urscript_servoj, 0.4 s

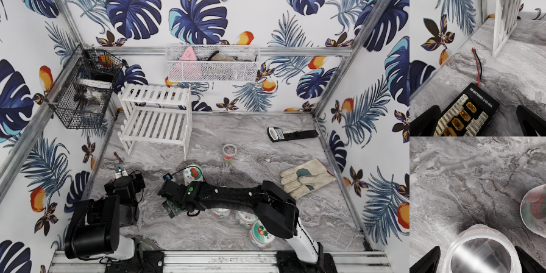R joints 70 127 97 -37 15 28, 218 163 50, 36 28 -89, 62 -79 0, 88. L joints 9 84 9 49 -16 -2, 312 405 59, 80 42 -43, 42 -90 -10, 94. Camera -118 61 892, 62 0 -78, 0 -100 0
servoj([1.2170, 2.2095, 1.6995, -0.6544, 0.2551, 0.4965]) # right
rq_move(17) # right
servoj([0.1539, 1.4723, 0.1568, 0.8565, -0.2826, -0.0388]) # left
rq_move(2) # left

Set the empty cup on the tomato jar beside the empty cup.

servoj([1.2068, 2.2088, 1.6955, -0.6465, 0.2488, 0.4733]) # right
rq_move(48) # right
